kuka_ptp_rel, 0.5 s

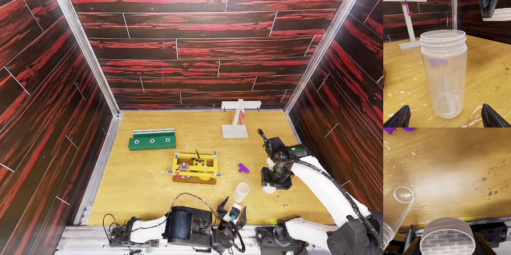R joints 15 69 58 -81 0 25, 164 -259 144, -3 0 -100, -18 -98 1, 55. L joints -95 134 46 80 -63 -5, 117 -127 50, 86 -51 -6, -52 -85 -5, 75. Camera -124 62 885, 63 0 -77, 0 -100 -1

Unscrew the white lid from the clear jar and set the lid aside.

R: PTP_REL {A1 -8.98, A2 0.41, A3 -11.73, A4 12.43, A5 -0.08, A6 -9.14}
R: GRIP(13.9)
L: PTP_REL {A1 0.00, A2 -0.13, A3 -0.07, A4 -0.39, A5 -0.06, A6 -0.33}
L: GRIP(74.6)
